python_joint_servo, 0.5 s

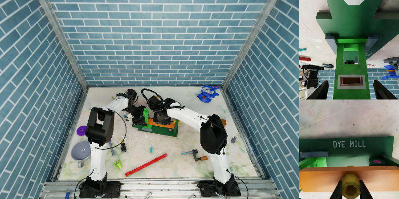R joints 43 122 103 -62 13 54, 355 -25 98, 26 -5 -96, -20 -98 0, 26. L joints -17 122 93 -54 42 -100, 375 72 88, -11 -66 -74, 99 -17 0, 72. Camera -126 62 903, 64 -1 -77, -1 -100 1
right.servo_j([0.750, 2.134, 1.804, -1.080, 0.228, 0.938])
right.gripper.move(0.026)
left.servo_j([-0.299, 2.137, 1.619, -0.934, 0.730, -1.748])
left.gripper.move(0.072)

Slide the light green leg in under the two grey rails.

right.servo_j([0.754, 2.138, 1.809, -1.085, 0.224, 0.940])
right.gripper.move(0.012)
left.servo_j([-0.100, 2.082, 1.639, -1.159, 0.769, -1.229])
